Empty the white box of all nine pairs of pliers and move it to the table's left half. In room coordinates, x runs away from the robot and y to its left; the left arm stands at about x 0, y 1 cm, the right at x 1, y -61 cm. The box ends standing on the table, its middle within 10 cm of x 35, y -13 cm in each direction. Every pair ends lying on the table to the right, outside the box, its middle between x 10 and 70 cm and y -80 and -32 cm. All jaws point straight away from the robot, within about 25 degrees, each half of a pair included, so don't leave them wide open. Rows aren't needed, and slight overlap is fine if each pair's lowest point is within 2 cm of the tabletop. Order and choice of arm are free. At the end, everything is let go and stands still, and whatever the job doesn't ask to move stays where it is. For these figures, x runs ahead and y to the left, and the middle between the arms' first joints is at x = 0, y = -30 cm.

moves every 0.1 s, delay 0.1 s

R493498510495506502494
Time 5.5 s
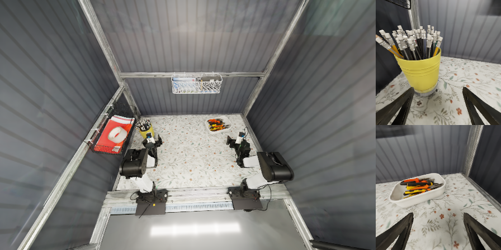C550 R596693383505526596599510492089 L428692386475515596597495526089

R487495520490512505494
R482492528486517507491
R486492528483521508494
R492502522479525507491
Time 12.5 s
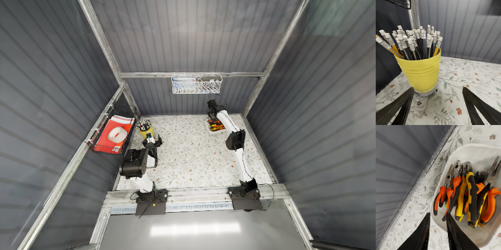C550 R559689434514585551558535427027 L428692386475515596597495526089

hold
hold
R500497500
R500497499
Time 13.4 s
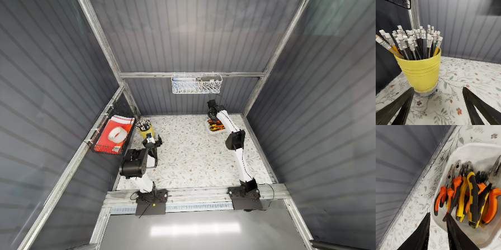C550 R559689434513585551558535427027 L428692386475515596597495526089

hold
hold
hold
hold
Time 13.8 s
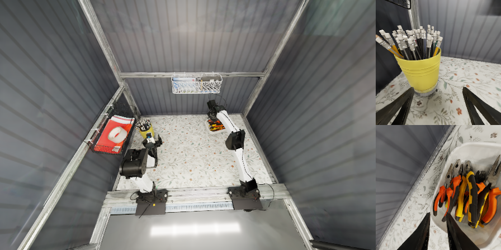C550 R559690434514585551558534427027 L428692386475515596597495526089

R500498500
R500497500
R500497500
R504506497497504504500
R508516494494508508500
R510524494493511511500
R510530496492511512500
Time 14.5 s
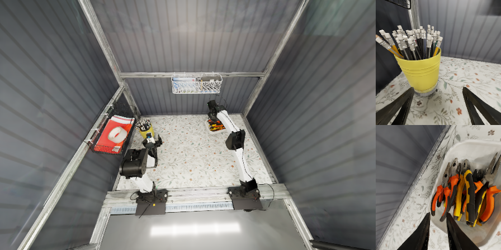C550 R560691433513587548555534424027 L428692386475515596597495526089

R506530497493509511500
R501526501495506508500
R497525502496503506500
R496524504497502504500
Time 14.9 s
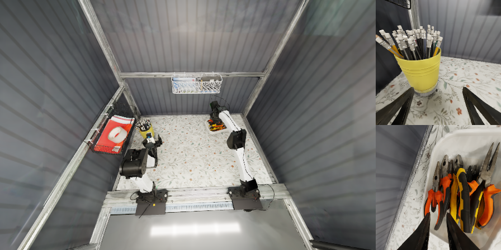C550 R564696432511590542546533418027 L428692386475515596597495526089

R497520505498501503500
R498515506500501503500
R499512507500501503500
R500512507
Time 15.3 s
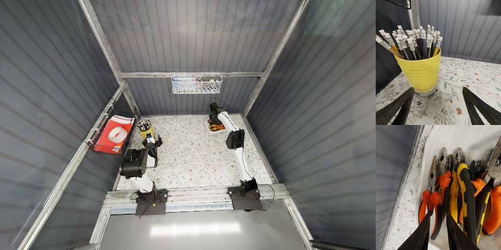C550 R563701433510591540546531417027 L428692386475515596597495526089

R500512507
R500511505
R499510504
R498510504
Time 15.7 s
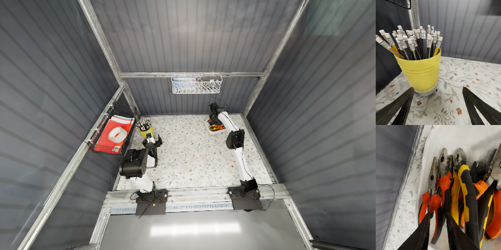C550 R564702433510591540545532417027 L428692386475515596597495526089

R498509504
R498508504
R498508504
R498507503
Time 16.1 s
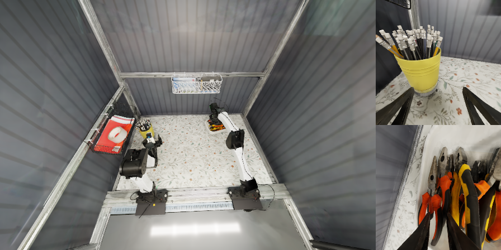C550 R564703434509591540545532417027 L428692386475515596597495526089

R499503503
R499501503
R499501503
R499501502
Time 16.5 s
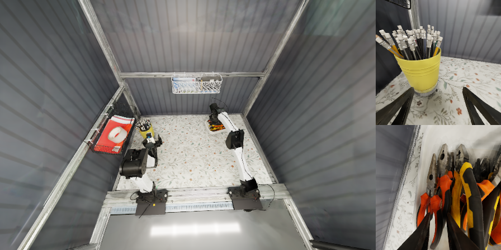C550 R564704434508591540545532416027 L428692386475515596597495526089

R500501502
R499501502
R499501502
R500501502
hold
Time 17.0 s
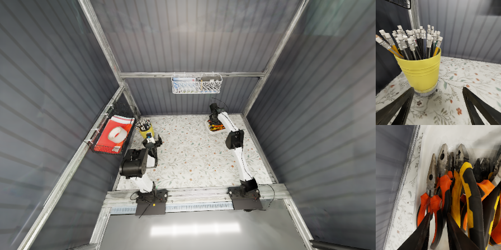C550 R564704434508592539544532416027 L428692386475515596597495526089

hold
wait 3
R500501501501500500473
R499501501501500500473
R499500502501500500485
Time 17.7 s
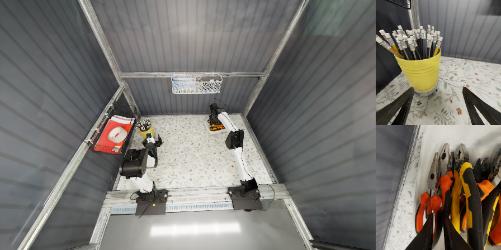C550 R563704435508591541545533417015 L428692386475515596597495526089

R501501496498501500487
R501501495498501500487
R501500495498501500487
R501484496501501500490
R501468496504501501490
R501462496508501496490
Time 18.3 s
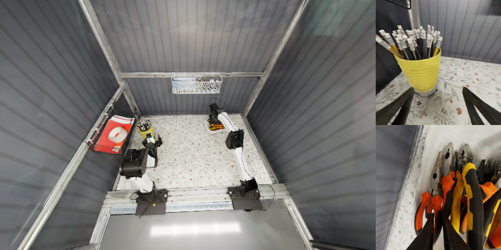C550 R563704436508591542545534417014 L428692386475515596597495526089

R502456497511501491490
R503449498518502486490
R505443501523502483490
R504444503521501486490
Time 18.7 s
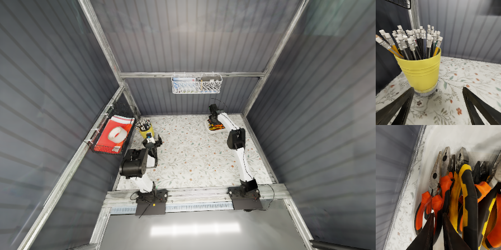C550 R564704434513588546545536418014 L428692386475515596597495526089

R505444506518501490490
R504448512515500494490
R504453509512500495490
R503455507511500496490
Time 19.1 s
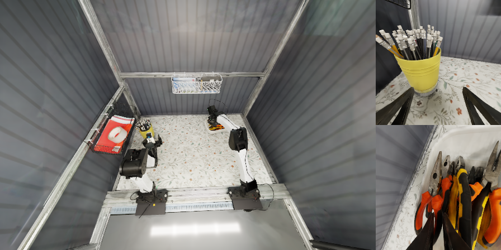C550 R564702433520583552547539421014 L428692386475515596597495526089

R503455506510499496490
R501457506509499498490
R500465504508499499490
R498478503505499500490
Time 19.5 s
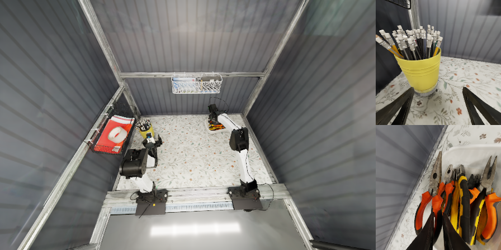C550 R565694435522579557548542423014 L428692386475515596597495526089

R498492501
R498504500
R498508499
R499508499
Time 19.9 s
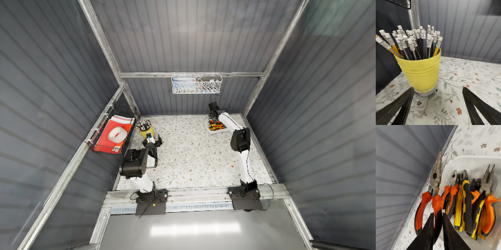C550 R565688435522576561549545426014 L428692386475515596597495526089

R499508499
R499507499
R499507499
R499507499
R499507499
R499507499
R499506499
R490506487498493500490
R481506475498486500490
R480502473498485500490
R474482476503482502490
R471467480507479504490
